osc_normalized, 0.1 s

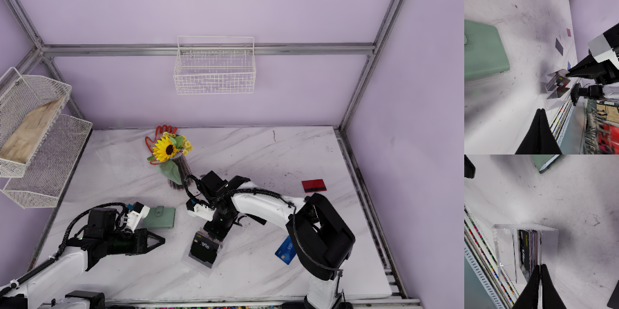R 218 -11 76, -11 31 -94, 86 -45 -25, 1. L 198 150 81, 25 -79 -55, -21 -60 77, 0. Camera -115 -65 882, 63 -1 -78, -2 -100 0

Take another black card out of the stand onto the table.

[0.001, 0.003, 0.003, 0.000, 0.000, 0.000, 1.00, 0.000, 0.000, 0.000, 0.000, 0.000, 0.000, 1.00]
